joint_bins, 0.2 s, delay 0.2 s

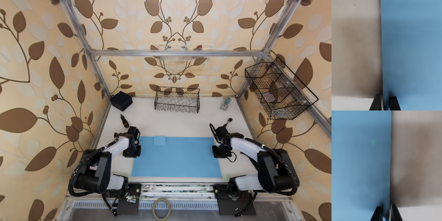R joints 10 81 37 -45 0 11, 197 -264 16, 3 2 -100, -1 -100 -2, 8. L joints -11 80 36 -44 -1 -10, 199 267 16, 5 0 -100, -1 -100 0, 8. Camera -134 60 880, 63 1 -77, 1 -100 0

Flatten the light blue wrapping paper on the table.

128 128 128 129 128 129 0 128 128 128 129 127 128 0
